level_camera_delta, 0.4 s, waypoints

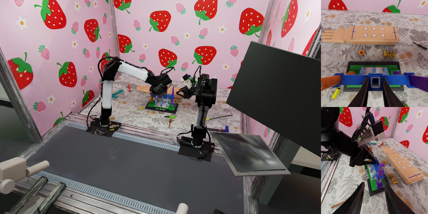R 131 690 1161, -80 34 50, 54 0 84, 44. L 13 741 1226, 22 70 68, 96 -3 -27, 28. Camera 872, 0 58 82, 100 0 0

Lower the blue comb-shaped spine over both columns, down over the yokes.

R500500500500500500501 L501525502500500501472
